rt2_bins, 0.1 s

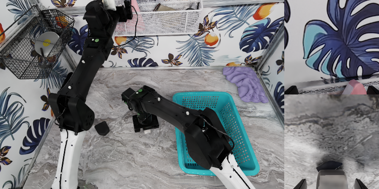R 320 61 26, -1 0 -100, 26 -96 0, 59. L 682 166 449, 95 -19 26, -19 -98 0, 85. Camera 0 -4 692, 61 12 -78, 8 -99 -9

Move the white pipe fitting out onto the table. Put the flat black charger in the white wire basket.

0 128 128 135 128 127 128 91 121 129 132 128 128 128 22
